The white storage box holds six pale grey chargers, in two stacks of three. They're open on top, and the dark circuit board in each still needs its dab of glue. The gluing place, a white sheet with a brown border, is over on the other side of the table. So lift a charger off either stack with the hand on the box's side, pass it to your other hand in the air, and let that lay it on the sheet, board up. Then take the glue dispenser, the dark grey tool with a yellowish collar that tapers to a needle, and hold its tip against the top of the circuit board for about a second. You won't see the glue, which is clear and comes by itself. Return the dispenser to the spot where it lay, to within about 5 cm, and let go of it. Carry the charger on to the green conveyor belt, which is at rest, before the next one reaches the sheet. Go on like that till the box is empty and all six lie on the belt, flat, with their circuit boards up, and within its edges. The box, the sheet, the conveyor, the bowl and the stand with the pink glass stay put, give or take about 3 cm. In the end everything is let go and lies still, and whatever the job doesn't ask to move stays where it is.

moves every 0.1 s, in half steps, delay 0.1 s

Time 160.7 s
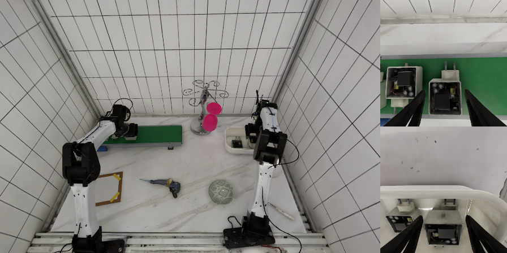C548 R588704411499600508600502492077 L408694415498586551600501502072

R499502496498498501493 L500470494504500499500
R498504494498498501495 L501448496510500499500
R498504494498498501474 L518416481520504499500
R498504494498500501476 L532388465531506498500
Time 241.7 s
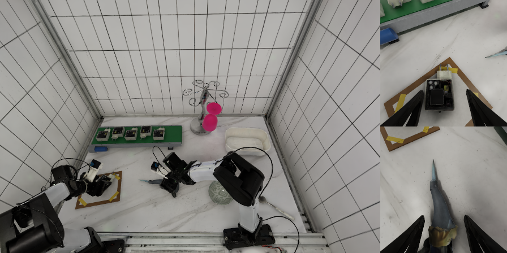C548 R461708348442579519533502594071 L389702345531574560590498456078

R504504499 L492496508
R504504501 L495498505
R504504499
R504504499
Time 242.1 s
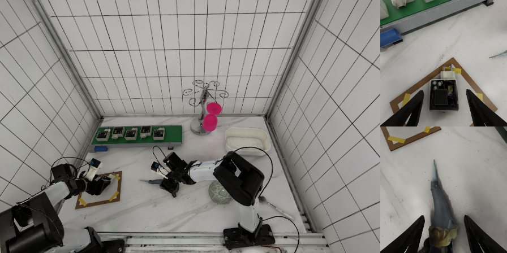C548 R461708348442579518533502595071 L387702346528575560590500457078

R502504499
R502502499
hold
hold
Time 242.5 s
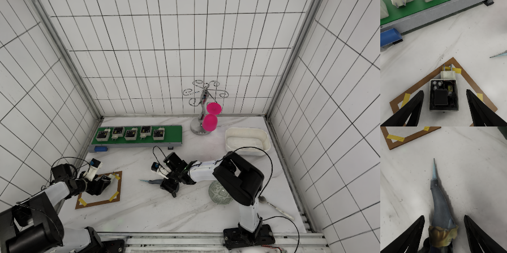C548 R461709348442580518533502595071 L387702346528575560590500457078

hold
R500486500 L500510500
R500472500 L498520501
R500432500 L498534501
R498390501 L500542500
R522356496 L501540498
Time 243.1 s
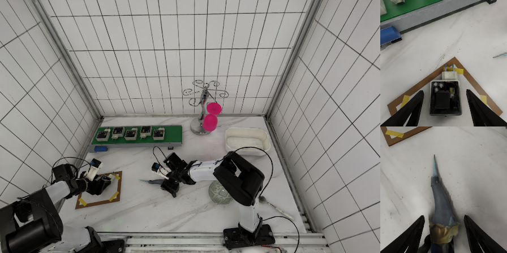C548 R462707347444581517533503594071 L387705347528575560590500457078

R550346485503500505500 L503534495
R583390469 L503520495
R595434462 L503514495
R580476460494498493500 L504512493502502499494
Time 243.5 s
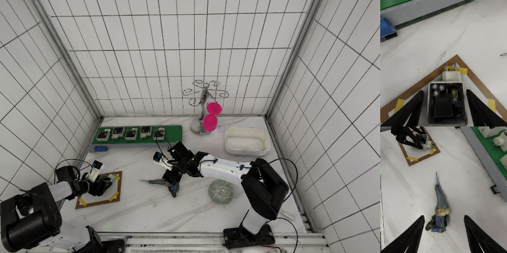C548 R468685347440577521534501594071 L386709348528575560590500457078

R562498463494498491500 L506512490500502500494
R533498475494496493500 L507512488499502498493
R517494485 L508512485
R508490492 L507508488498502499474
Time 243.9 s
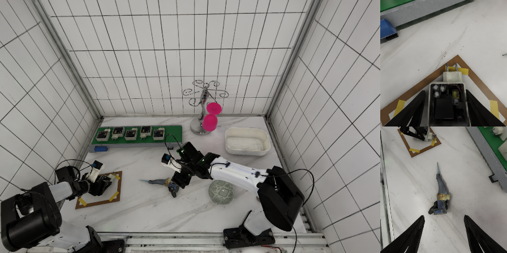C548 R477685343443580519533502594071 L386709348528575560590501457070

R504486493 L503504495500500500476
R504486493 L501500498500500500486
R503486495 L501500498500500500486
R503484495 L501486498500500500486
